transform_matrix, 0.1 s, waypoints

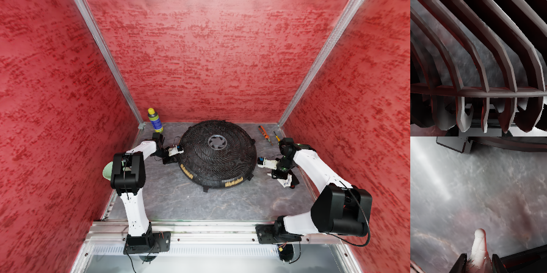R 250 -349 105, -1 0 -100, 87 -50 -1, 20. L 429 214 16, 11 -50 -86, -97 -22 0, 27. Camera -25 52 797, 63 -4 -77, -6 -100 1
right matrix: 0.500 0.866 -0.008 0.250 0.866 -0.500 0.003 -0.349 -0.002 -0.009 -1.000 0.105; gripper: 0.020
left matrix: 0.192 -0.975 0.113 0.429 -0.837 -0.223 -0.500 0.214 0.513 0.001 -0.858 0.016; gripper: 0.027

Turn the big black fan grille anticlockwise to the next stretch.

right matrix: 0.497 0.868 -0.009 0.250 0.868 -0.497 0.002 -0.349 -0.002 -0.009 -1.000 0.105; gripper: 0.000
left matrix: 0.416 -0.893 0.174 0.401 -0.776 -0.448 -0.445 0.225 0.475 0.050 -0.879 0.019; gripper: 0.009
